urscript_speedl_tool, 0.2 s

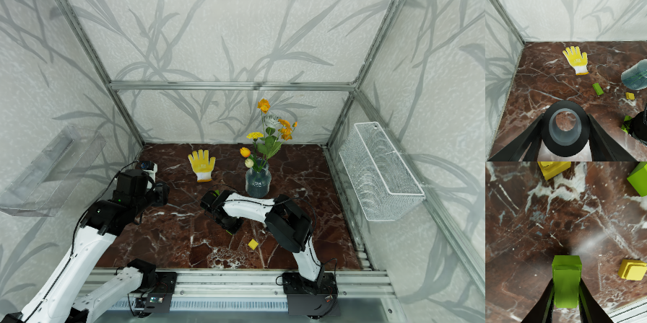R -45 847 328, 10 99 9, 80 -3 -60, 31. L -304 621 379, 3 68 73, 100 -1 -3, 58. Camera 886, 0 77 64, 100 0 0

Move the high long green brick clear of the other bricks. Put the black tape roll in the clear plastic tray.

speedl(in_tool([-0.009, -0.005, 0.058, 0.03, 0.01, 0.00]), a=5) # right
rq_move(206) # right
speedl(in_tool([0.069, -0.072, -0.066, 0.16, 0.03, -0.15]), a=5) # left
rq_move(128) # left
